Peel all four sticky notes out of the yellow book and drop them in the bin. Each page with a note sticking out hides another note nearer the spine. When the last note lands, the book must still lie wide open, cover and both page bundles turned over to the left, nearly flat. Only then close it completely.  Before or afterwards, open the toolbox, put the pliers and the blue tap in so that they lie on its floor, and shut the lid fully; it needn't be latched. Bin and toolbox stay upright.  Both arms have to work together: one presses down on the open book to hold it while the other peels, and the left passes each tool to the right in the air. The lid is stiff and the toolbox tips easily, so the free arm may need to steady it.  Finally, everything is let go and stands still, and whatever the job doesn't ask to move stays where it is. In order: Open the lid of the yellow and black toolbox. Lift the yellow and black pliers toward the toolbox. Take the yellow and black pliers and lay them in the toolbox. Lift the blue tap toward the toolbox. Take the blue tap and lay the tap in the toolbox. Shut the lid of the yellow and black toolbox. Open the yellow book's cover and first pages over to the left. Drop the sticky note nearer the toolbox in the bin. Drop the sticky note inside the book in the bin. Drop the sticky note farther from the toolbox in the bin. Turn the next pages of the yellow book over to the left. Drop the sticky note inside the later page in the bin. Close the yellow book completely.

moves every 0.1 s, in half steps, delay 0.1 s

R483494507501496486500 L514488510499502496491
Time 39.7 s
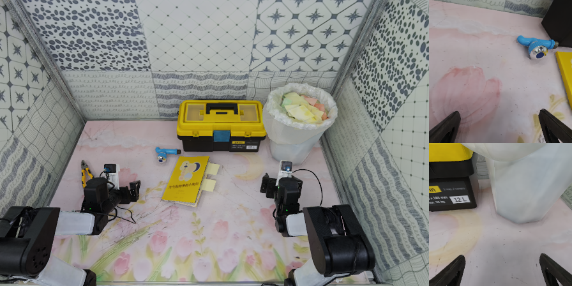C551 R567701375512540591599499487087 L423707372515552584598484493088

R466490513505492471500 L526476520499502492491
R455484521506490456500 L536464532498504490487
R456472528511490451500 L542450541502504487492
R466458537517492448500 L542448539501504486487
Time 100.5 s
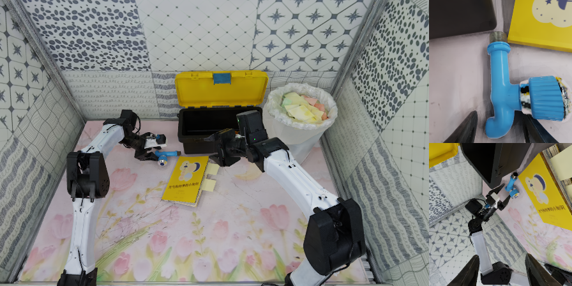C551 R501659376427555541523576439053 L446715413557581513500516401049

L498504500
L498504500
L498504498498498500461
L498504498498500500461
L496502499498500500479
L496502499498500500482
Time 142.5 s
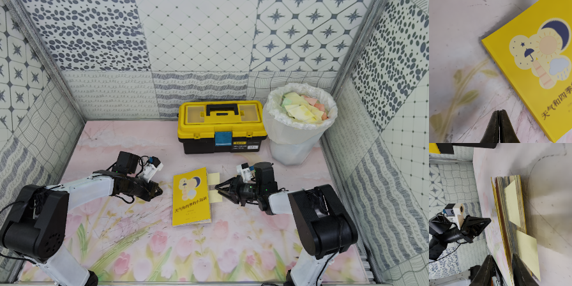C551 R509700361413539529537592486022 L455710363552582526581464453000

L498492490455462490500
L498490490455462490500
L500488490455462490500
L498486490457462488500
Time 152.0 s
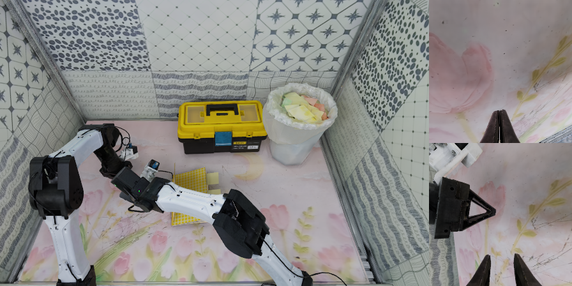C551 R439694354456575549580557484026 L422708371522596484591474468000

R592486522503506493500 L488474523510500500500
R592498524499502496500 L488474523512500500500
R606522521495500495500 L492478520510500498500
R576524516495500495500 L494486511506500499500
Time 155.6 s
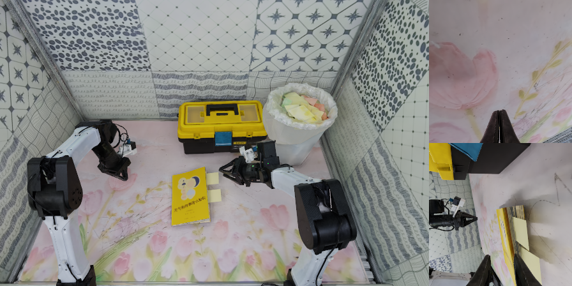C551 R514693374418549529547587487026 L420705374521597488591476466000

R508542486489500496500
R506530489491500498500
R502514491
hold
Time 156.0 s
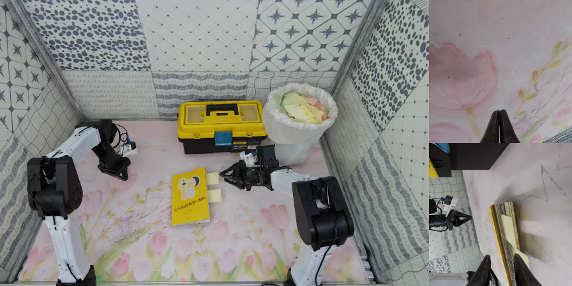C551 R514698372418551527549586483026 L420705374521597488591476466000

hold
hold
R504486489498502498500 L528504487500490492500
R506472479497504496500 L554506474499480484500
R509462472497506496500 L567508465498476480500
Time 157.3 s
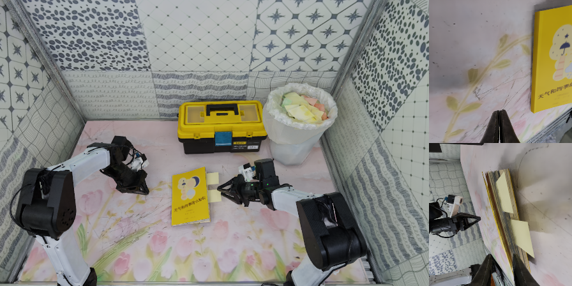C551 R511699358417549526544587477023 L444708360544589495589455492000

R483482517518508511500 L540506499501480484500
R486492511514506510500 L537508491499482486500
R485498509511506506500 L537506491500484488500
R488500510509506506500 L532504496500486490500
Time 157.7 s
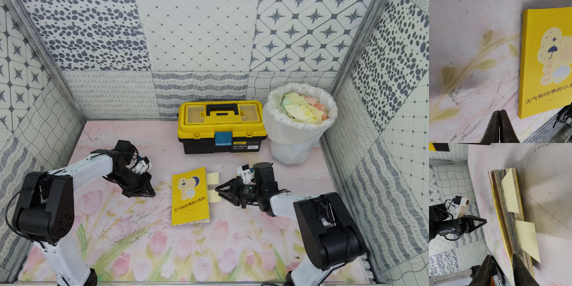C551 R509699358415544529540590481023 L450708359550586498586450500000

R487498508509504504500 L528504497500488490500
R489498508509504504500 L524504496500490492500
R491498508509504504500 L521506494500492492500
R491498506509504504500 L523506492500492492500
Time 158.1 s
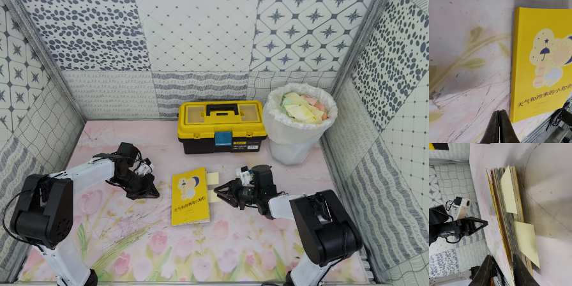C551 R508700357414542530538591482023 L453708358553585501584447505000

R491498508507506503500 L519506494501494494500
R491494508507504503500 L514506497501494496500
R494490509507504503500 L508504500
R496492509506504501500 L504504499
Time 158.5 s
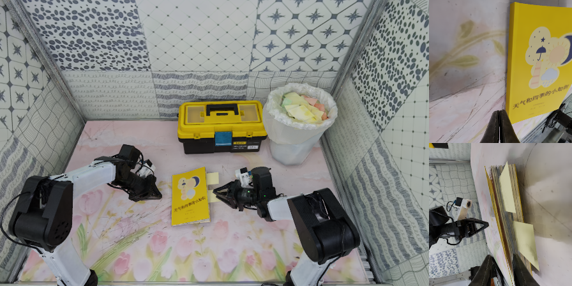C551 R508701357414540531537591483023 L456709357555583503583445507000

R498494509504504501500 L504506497
R497494507504504501500 L504506497
R497494507 L504506497
R499496504 L504502497
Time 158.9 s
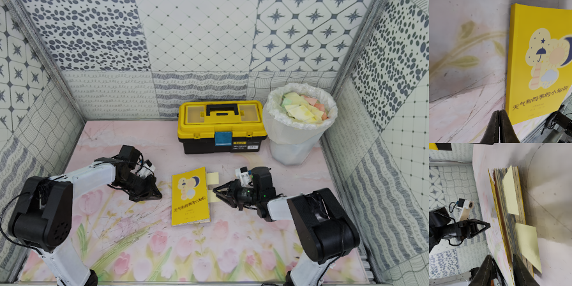C551 R507701358414539532536592484023 L456709357555583504583444508000

R499498504 L502502500
hold
hold
hold
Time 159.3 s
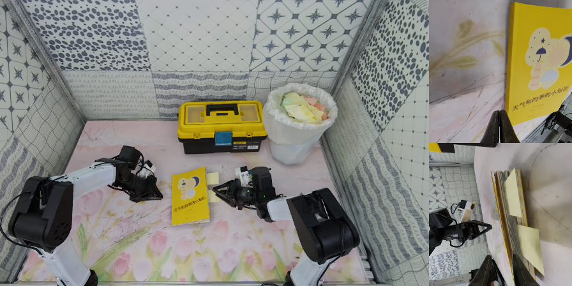C551 R507700358414539533536592484023 L456709357556583504583444508000

hold
R487522505 L514522501500502490500
R474544511 L531544502500502480500
R476540511 L533550502499502482500
R484514513 L531552504498502488500
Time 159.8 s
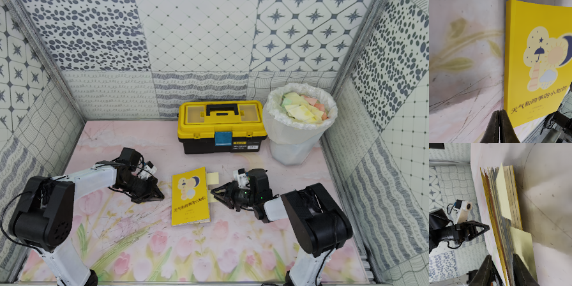C551 R505706358414540531536592483023 L458712357560580504580440507000

R491488518506502501500 L524532510501500494500
R491492516 L520520510
R485492515 L516518507
R481494516 L513520502
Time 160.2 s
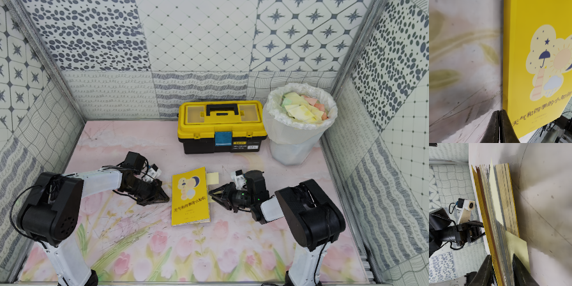C551 R503707358414540532537592483023 L462715358563578505577437506000

R479494516 L508524499
R479492518 L504528497494500501500
R481492518 L500528498494500501500
R485492517 L499526496494500501500
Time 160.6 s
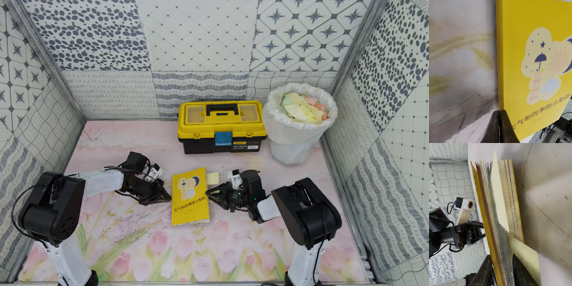C551 R500707359414540532537591483023 L463715358563577506577436505000

R488492514 L499522496
R490492512 L499520496494500501500
R492490512 L499520496494500501500
R492490510 L499520496494500501500
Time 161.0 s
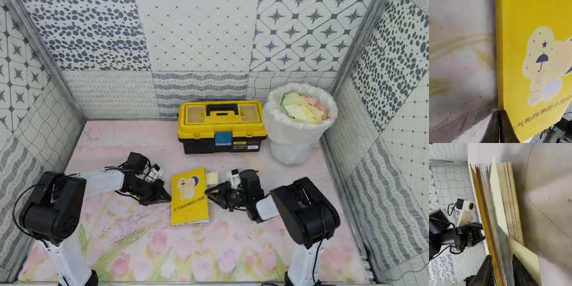C551 R500708360415541532537591483023 L463716358563577506577436505000

R490484510 L499520496
R490480510 L499518496
R487470508 L499518496497500505500
R485460505 L497518496497500505500
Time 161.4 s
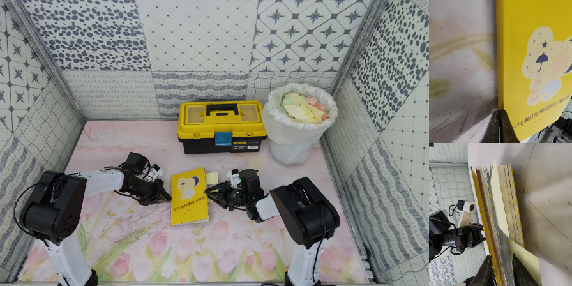C551 R500708360415541533537591483023 L463716358565576505576435506000

R480448504505496503500 L497518496497500507500
R476438502505496503500 L497520496497500507500
R474432501507494505500 L497518496497500507500
R470432502509494506513 L497518496497500507500
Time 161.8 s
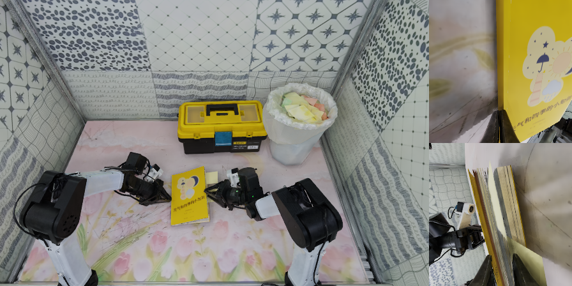C551 R499706361417544533539590480023 L463716358565576505576435506000

R468436502510494508513 L497518496497500507500
R465440500510492508507 L497518496497500507500
R469444500510492508500 L497518496497500507500
R463438499510490510500 L497518496497500507500
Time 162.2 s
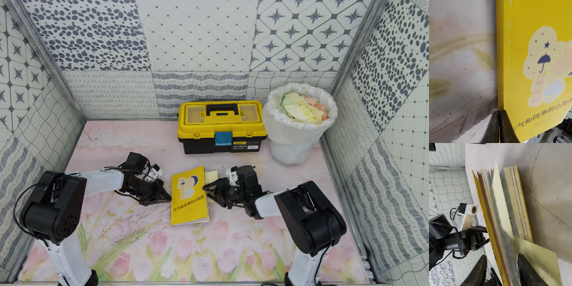C551 R499705361418545534540589478035 L463716358565576505576435506000

R459434499512490512500 L497518496497500507500
R453430499512488512500 L497518496497500507500
R455430498515488514500 L497518496497500507500
R455428498515486515500 L499518496497500507500
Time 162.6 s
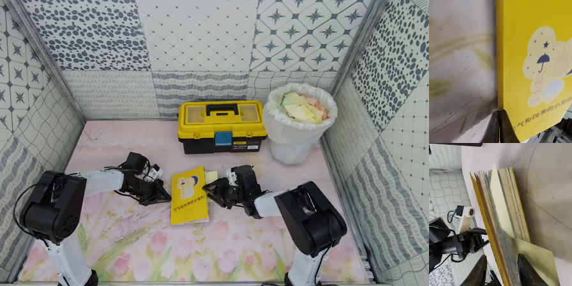C551 R499705361420548535541588475035 L463716358565576505576435506000

R457428496517484517500 L499518496497500507500
R457428496517484517500 L499520496497502507500
R457428496517484517500 L499520496497502507500
R457428496517484517500 L499520496497502507500
R457428496517482517500 L499520496497500507500
R457426496517482517500 L499518496497502507500
R457426496517482517500 L499520496497502507500
R456426494517482517500 L499520496497502507500
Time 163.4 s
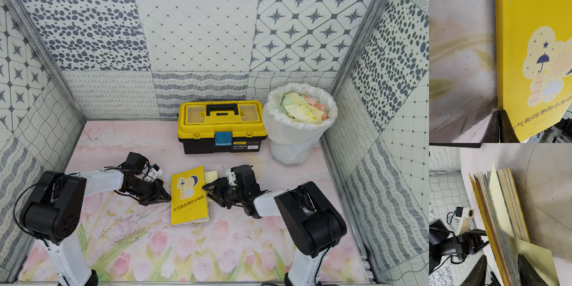C551 R499705362420549536542587474035 L463716358565576505575435507000

R456426494517482517500 L499520496497502507500
R456426494517482517500 L499520496497502507500
R457426496517482517500 L499520496497502507500
R500500500500500500500 L500500500500500500500
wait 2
R498496498
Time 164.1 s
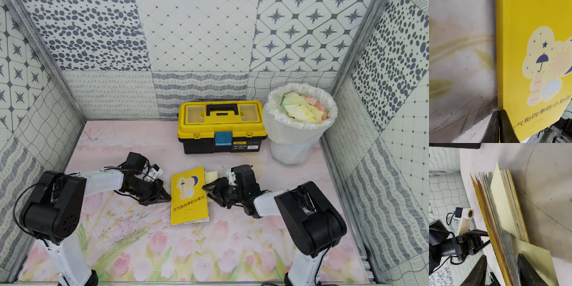C551 R499705362421549536542587474035 L463716358565576505575435507000

R495496497
R495496497
R497496496
R497496496
R495496497
R495496497
R497496496
R498496498
R498496498
R498496498
R505492493508492509490 L492498500
R510488490513486514490 L486494499498500502500
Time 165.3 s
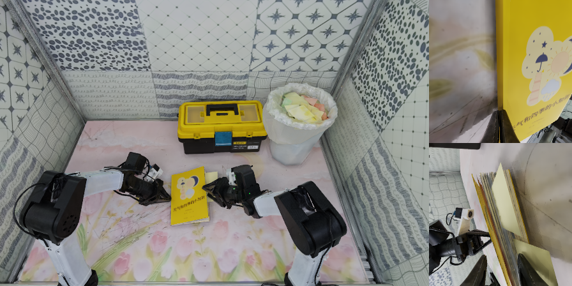C551 R499705362421549536542587474033 L463716358565576505575435507000

R514486489515482517494 L482492499
R517488493515486514495 L481492497
R521496494509490506500 L479488498499502504500
R526500497507496503500 L478486500
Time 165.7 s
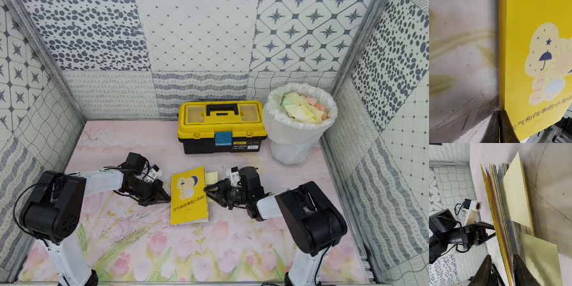C551 R499703359414540532536591482023 L463716357565576504576435507000

R529502503 L476482504
R529506505504502499500 L478480510
R526504507 L482478512
R522504508 L488478514
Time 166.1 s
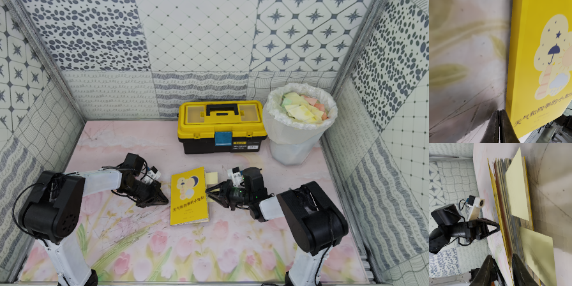C551 R501702358412537530534593485022 L461717356564577501577436508000

R518506509501504496500 L490478514
R518506511501506496500 L491478516506500501500
R518506511501506496500 L491478516506500501500
R518508511501508496500 L493478516506500501500
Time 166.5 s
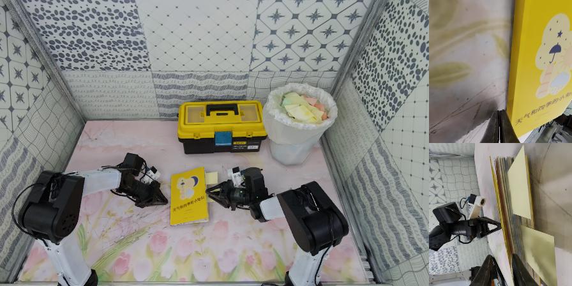C551 R501702358412537529534593486022 L460716356564577501577436508000

R516508509501506496500 L496484509
R511508506499506496500 L497488505
R507504505 L498492502
R505504503 L498496502
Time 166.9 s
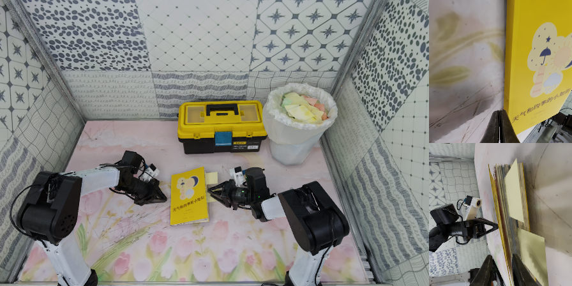C551 R503703359413537531535593486022 L459714357564577502577436507000

R504502501
hold
hold
hold
